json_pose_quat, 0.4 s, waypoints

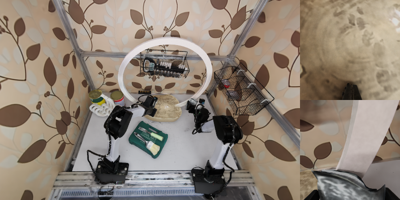R 496 -250 150, 99 10 -5, 9 -98 -16, 78. L 436 76 75, 55 -30 -78, -48 -88 0, 0. Camera -176 90 909, 66 1 -75, 7 -100 4
{"right": {"position": [0.496, -0.250, 0.150], "rotation": [0.088, -0.725, 0.023, -0.683], "gripper": 0.078}, "left": {"position": [0.436, 0.076, 0.075], "rotation": [0.083, 0.914, -0.231, 0.324], "gripper": 0.000}}

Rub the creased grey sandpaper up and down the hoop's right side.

{"right": {"position": [0.496, -0.250, 0.149], "rotation": [0.088, -0.726, 0.023, -0.681], "gripper": 0.073}, "left": {"position": [0.435, 0.076, 0.068], "rotation": [0.085, 0.914, -0.233, 0.321]}}
